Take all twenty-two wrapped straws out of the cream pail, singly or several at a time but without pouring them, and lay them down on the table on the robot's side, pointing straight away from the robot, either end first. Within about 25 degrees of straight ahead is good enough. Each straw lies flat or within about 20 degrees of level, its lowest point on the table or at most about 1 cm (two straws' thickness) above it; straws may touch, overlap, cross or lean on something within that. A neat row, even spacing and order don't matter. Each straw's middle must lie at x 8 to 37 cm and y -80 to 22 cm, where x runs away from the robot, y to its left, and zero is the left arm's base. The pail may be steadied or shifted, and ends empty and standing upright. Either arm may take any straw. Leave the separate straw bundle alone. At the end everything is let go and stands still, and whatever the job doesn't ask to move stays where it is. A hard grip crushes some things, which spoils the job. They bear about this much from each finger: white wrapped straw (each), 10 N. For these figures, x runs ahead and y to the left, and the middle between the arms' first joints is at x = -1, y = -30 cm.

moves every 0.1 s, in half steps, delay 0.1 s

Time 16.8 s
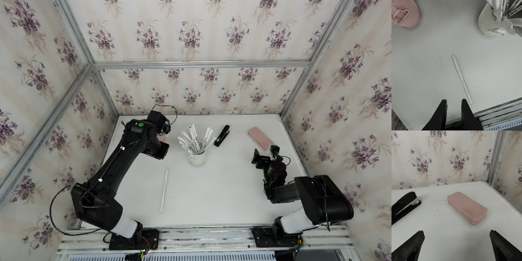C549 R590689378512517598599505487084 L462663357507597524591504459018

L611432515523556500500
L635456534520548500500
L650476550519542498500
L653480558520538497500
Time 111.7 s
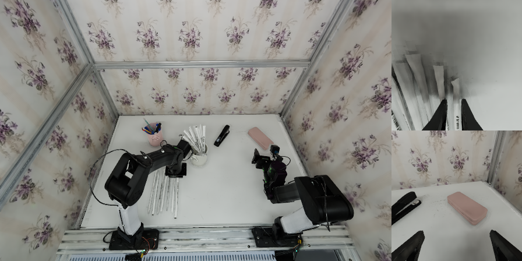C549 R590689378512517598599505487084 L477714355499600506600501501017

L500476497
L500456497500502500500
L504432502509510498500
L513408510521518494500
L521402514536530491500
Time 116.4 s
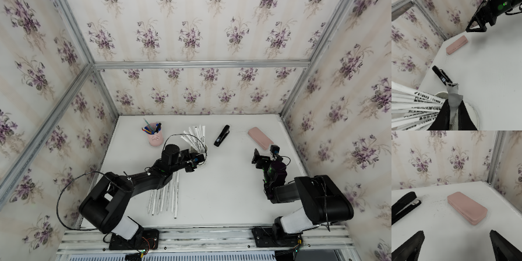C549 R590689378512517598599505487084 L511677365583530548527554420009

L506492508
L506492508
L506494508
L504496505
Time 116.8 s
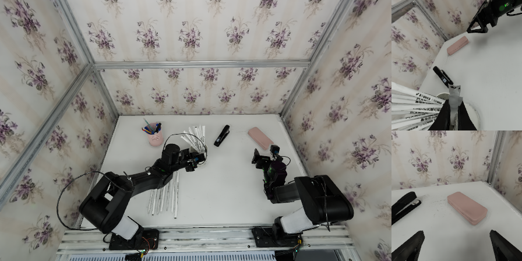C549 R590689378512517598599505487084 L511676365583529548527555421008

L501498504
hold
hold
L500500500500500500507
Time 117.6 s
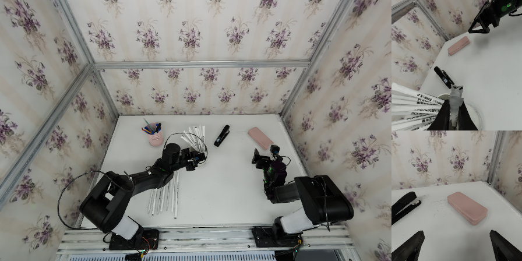C549 R590689378512517598599505487084 L512676366582528549528555421008

hold
L499504498
L500504497
L500504497
L499504498
L499504498
L500504497
L499504498
L499504498
L499504498
L499504498
L500504497
L503488490
L505474484
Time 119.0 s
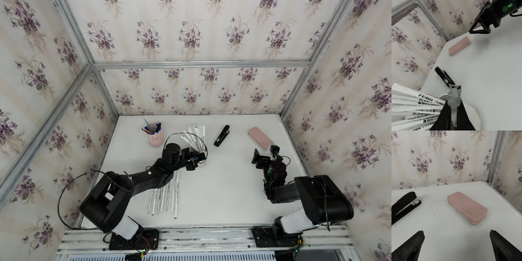C549 R590689378512517598599505487084 L512676366582528549528555422006

L509440468494500499500
L513408458493500498500
L511374462489498496500
L506360471486496495500
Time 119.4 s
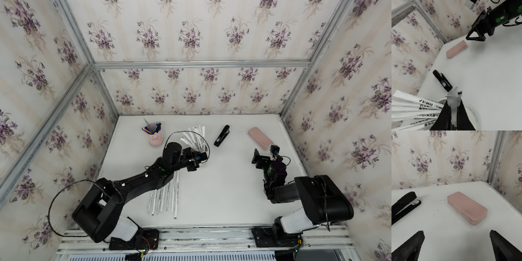C549 R590689378512517598599505487084 L514668361583529547527553419006

L494362495478494497500
L487368510470494497500
L481372524463496498500
L476378531459496498500
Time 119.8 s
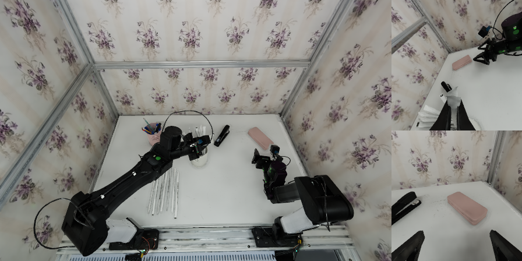C549 R590689378512517598599505487084 L516641362585527546530547417006

L460392533452490503500
L448400524450486507500
L427416512447474512500
L412432503446466518500
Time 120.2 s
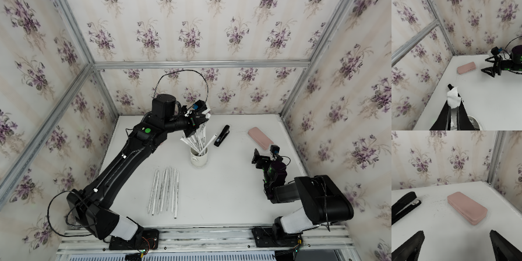C549 R590689378512517598599505487084 L511615370583531547537533413006

L416506488440458523500
L422570479436450528500
L433652467433444530500
L441676464438440531500
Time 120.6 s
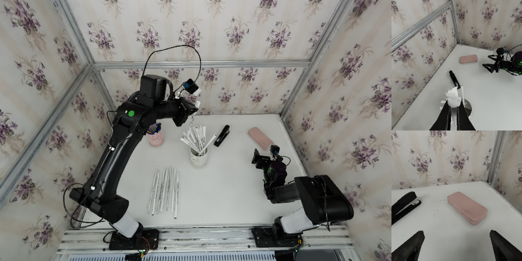C549 R590689378512517598599505487084 L501610370570548552552516416006

L448678457447440529500
L450648463461438524500
L454612475474444519500
L458586484481450514500
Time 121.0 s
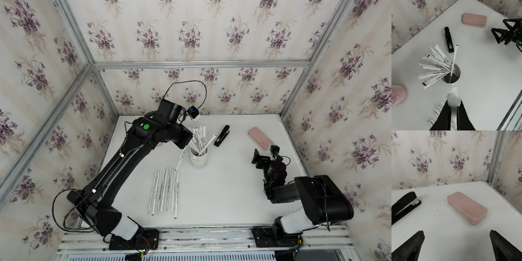C549 R590689378512517598599505487084 L495641362546576546571500429006

L469538498495464506500
L479504506504476502500
L486484508510488500500
L491480504512494499500
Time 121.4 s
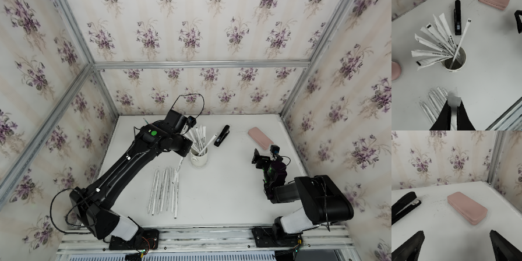C549 R590689378512517598599505487084 L492651360534583544581498441006

L491480502510496500500
L491480502510496500500
L493484500507498500500
L496492501
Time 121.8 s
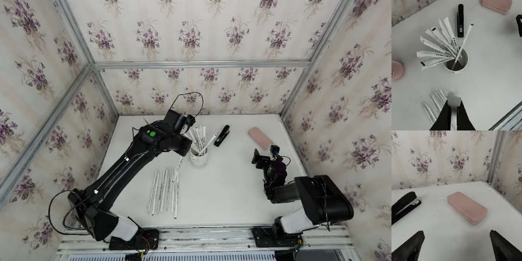C549 R590689378512517598599505487084 L491649360533581548582500443006

hold
hold
hold
hold
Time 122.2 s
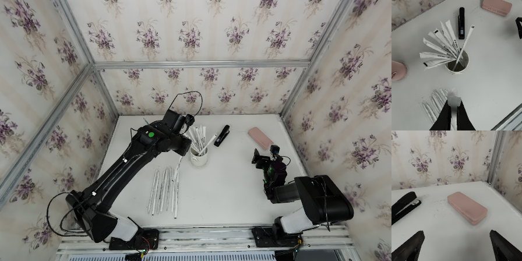C549 R590689378512517598599505487084 L491649361533581549583500444006

hold
L473528498490492503500
L446552495480482507500
L410586490466470511500
L385602483457462512500
L374612475450458513500
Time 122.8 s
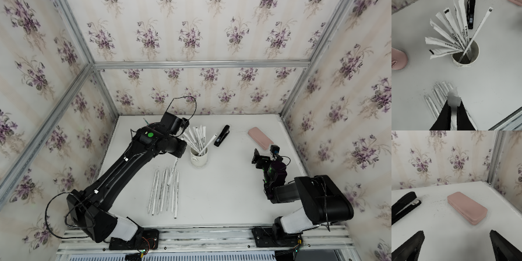C549 R590689378512517598599505487084 L482658361525586544588499452006

L373616470447458512500
L377616469446458511500
L380622470441458511500
L384628469441458511500
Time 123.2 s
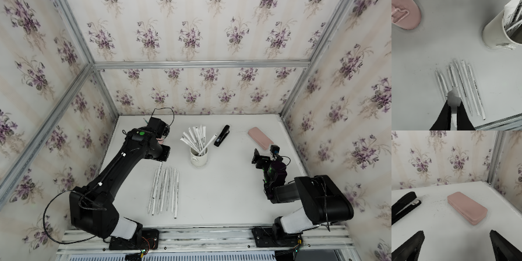C549 R590689378512517598599505487084 L460675359509596527597498475006

L388628467441460511500
L411624471452468509500
L434618482463476508500
L465610494478486504500
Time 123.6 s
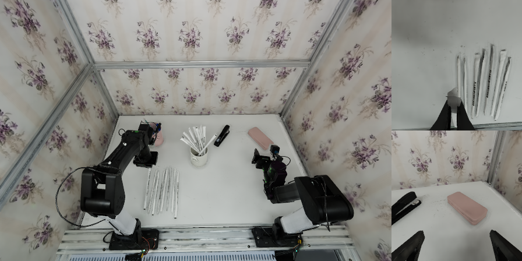C549 R590689378512517598599505487084 L443695357501600502600499497006

L482602506488492501500
L493582510496496501500
L494568512
L495542506497496500512
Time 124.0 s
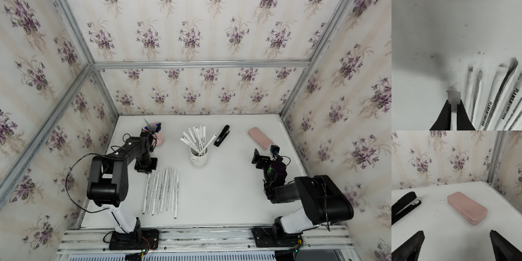C549 R590689378512517598599505487084 L441710357500600496600500499006

L495524504496496501512
L496514495494498502507
L496510488491498502500
L495510484490496500500
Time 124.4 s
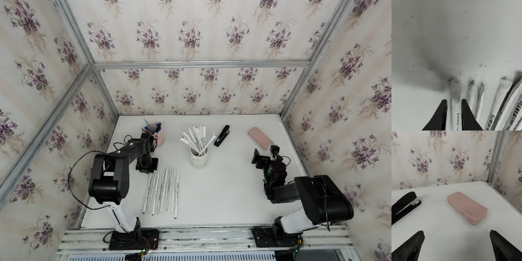C549 R590689378512517598599505487084 L441712360500600499600500499017

L495510484488496501500
L495510484490498500500
L496506485490498500500
L497500490
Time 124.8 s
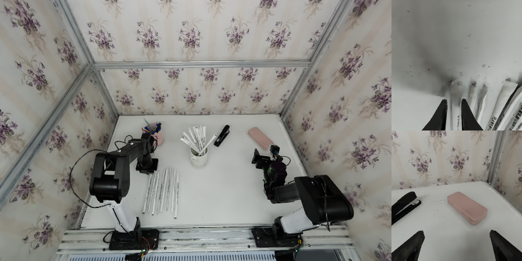C549 R590689378512517598599505487084 L441714359499600497600501500017

L498498494
hold
hold
L501498504
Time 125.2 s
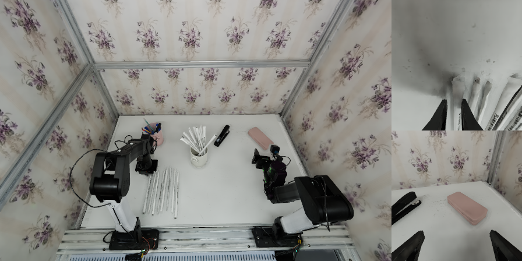C549 R590689378512517598599505487084 L440714357499600494600501501017

L502498506
L501498504
hold
hold
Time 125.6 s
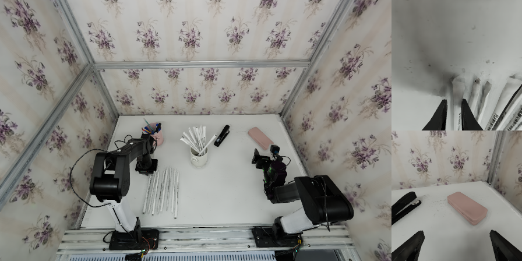C549 R590689378512517598599505487084 L440714358499600494600501501017

hold
L501476502
L504452502503502500500
L514410505512510499500
L522378503519518496500
L538344507534532492500
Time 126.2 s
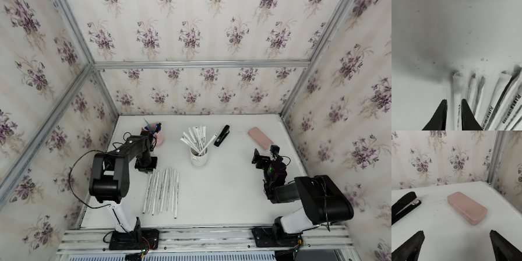C549 R590689378512517598599505487084 L440707359499600496600501500017

L554328509543546490500
L563328508547554490500
L568330507549558489500
L578348511546558488500
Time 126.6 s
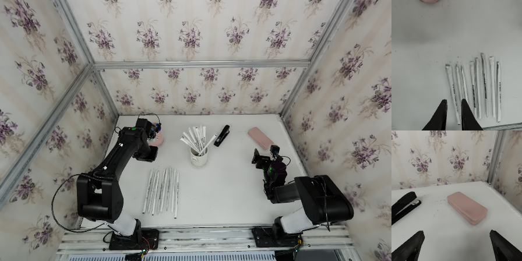C549 R590689378512517598599505487084 L447681363504598520598500482017

L591362515544556489500
L623400521540550490500
L644426525537544490500
L662450534536538491500
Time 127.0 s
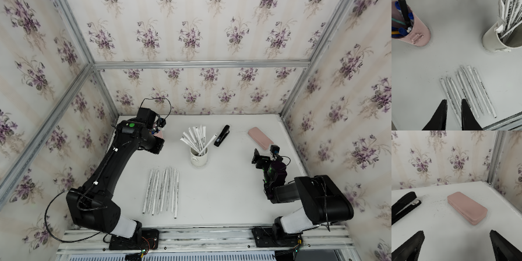C549 R590689378512517598599505487084 L461662365516592536590502457017

L669458549537530490500
L673464561537524490500
L673466565539520488500
L665470567539518486500
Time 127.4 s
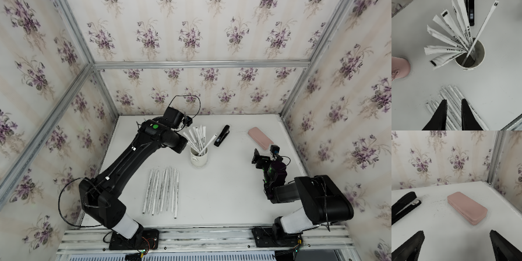C549 R590689378512517598599505487084 L489659368526587542579505439017

L659472569541518484500
L630502570541518484507
L612528573541520484507
L579546566539518486508
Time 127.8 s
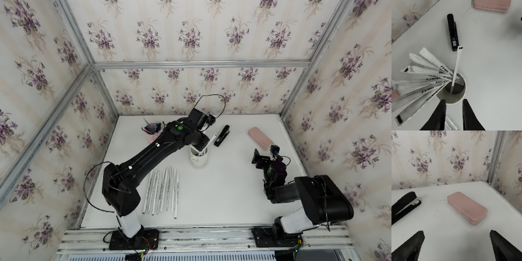C549 R590689378512517598599505487084 L511662376535580549572511432022

L563552561536520488505
L545524544530516487500
L538490534526512488500
L530470523523508488500
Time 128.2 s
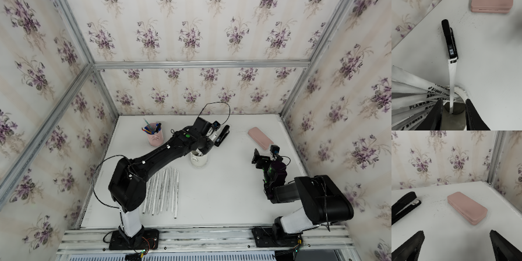C549 R590689378512517598599505487084 L517673382539575553568516428028

L525470516517506490500
L518478511514506492500
L516482508512506493500
L514484505509504496500
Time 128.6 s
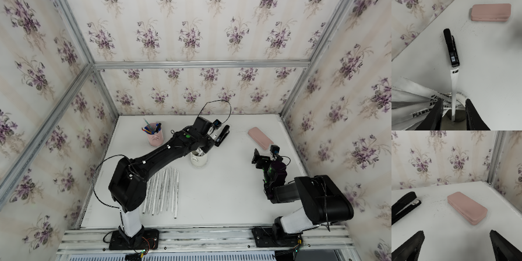C549 R590689378512517598599505487084 L519671384541571557568518428028

L510488503506504495500
L506490501
L504492499
L500494497
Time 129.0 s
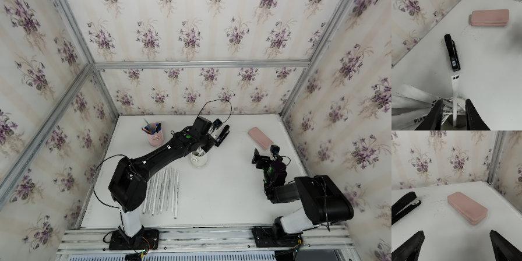C549 R590689378512517598599505487084 L520671385543569558567519428028

L500494497
L500494497
L499494498
L498494497
L499496498
L499496498
L499496498
hold
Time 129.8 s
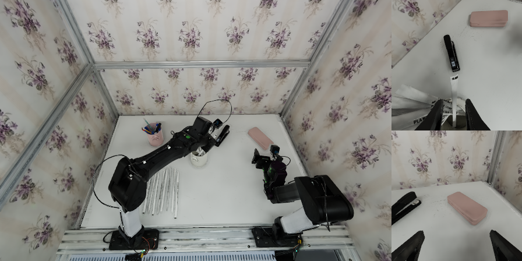C549 R590689378512517598599505487084 L520670385544568558566519428028

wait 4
L505510506
L511520514
L519532526
L528544537
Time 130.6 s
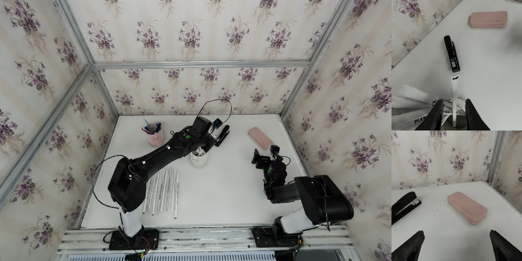C549 R590689378512517598599505487084 L520670385544568558567519428028

L532550543
L532546543
L524526532502498499479
L518510524503498498479
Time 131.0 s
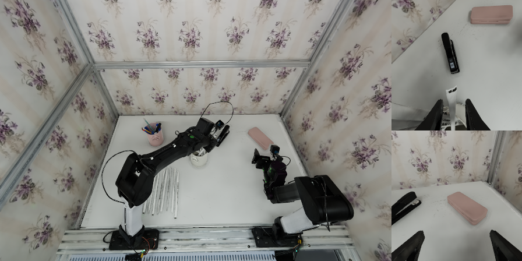C549 R590689378512517598599505487084 L523677388543570557566518427023

L514502519503500498490
L513506518
L512508516
L510510513
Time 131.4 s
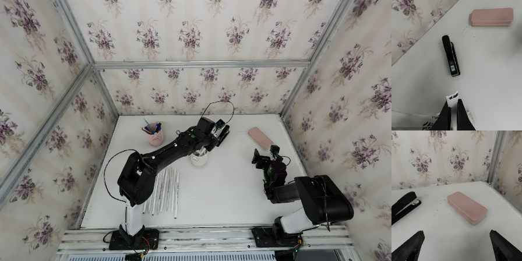C549 R590689378512517598599505487084 L524676390544568558566519428006

L505510506
L501508504
L498506501
L498506501
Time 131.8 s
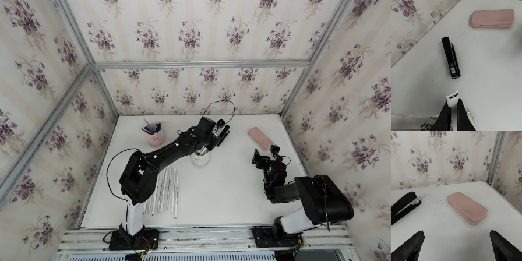C549 R590689378512517598599505487084 L525677391544568558567519428006

L500504500
L499504498
L499504498
L497504500
L499504498
L499504498
L499504498
L499504498
L506490501
L512474503
L524444512500500497500
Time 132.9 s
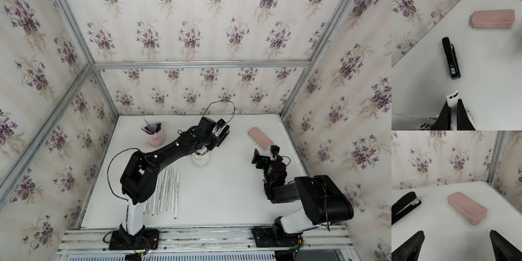C549 R590689378512517598599505487084 L526677392544568558566519428006

L534416515504498495500
L534388509504498489500
L528378504503498488500
L504376492504498485500
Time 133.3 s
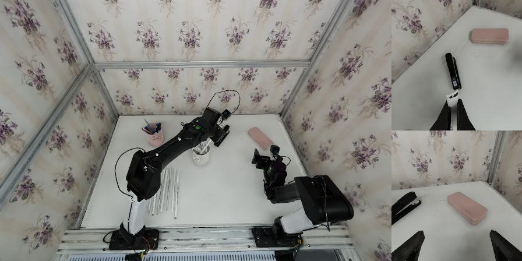C549 R590689378512517598599505487084 L532663396548564561567518428006

L482376483504498482500
L464378472503498480500
L451354464508500477500
L430344453508496474500
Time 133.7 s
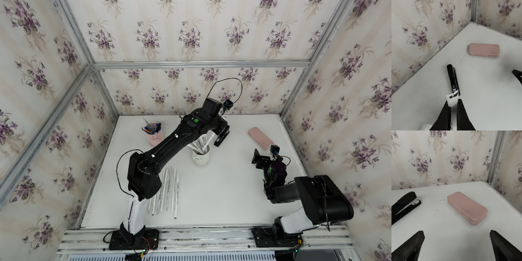C549 R590689378512517598599505487084 L533649395552560561568515428006

L419352441506492478500
L405414416493488490500
L396488401477486502500
L386552391464482515500
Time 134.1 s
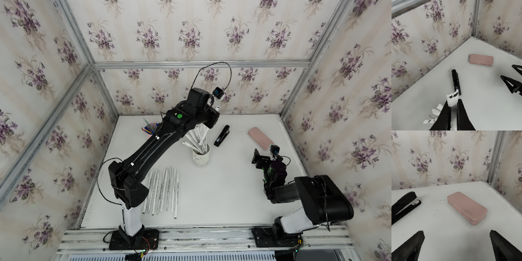C549 R590689378512517598599505487084 L522631387555553564571510431006

L380574393459478518500
L379572391460476520500
L377564392464476519500
L389550405470478517500
